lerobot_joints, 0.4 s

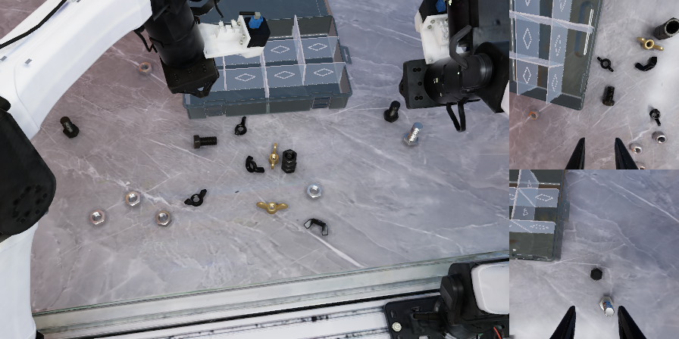R joints -1 72 52 -34 0 -1, 327 -308 134, 58 -1 -82, 0 -100 0, 40. L joints -37 121 120 -76 3 44, 356 25 159, 15 -15 -98, -98 -16 -13, 30. Camera -101 6 706, 48 -7 -87, -14 -99 0
{"right_j1.pos": -0.6, "right_j2.pos": 72.2, "right_j3.pos": 51.5, "right_j4.pos": -33.8, "right_j5.pos": -0.1, "right_j6.pos": -0.9, "right_grip.pos": 42, "left_j1.pos": -37.3, "left_j2.pos": 120.6, "left_j3.pos": 119.6, "left_j4.pos": -75.7, "left_j5.pos": 2.7, "left_j6.pos": 43.9, "left_grip.pos": 31}

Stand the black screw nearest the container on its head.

{"right_j1.pos": -0.6, "right_j2.pos": 72.2, "right_j3.pos": 51.5, "right_j4.pos": -33.8, "right_j5.pos": -0.1, "right_j6.pos": -0.9, "right_grip.pos": 42, "left_j1.pos": -40.9, "left_j2.pos": 135.1, "left_j3.pos": 129.2, "left_j4.pos": -84.6, "left_j5.pos": -3.9, "left_j6.pos": 45.5, "left_grip.pos": 31}
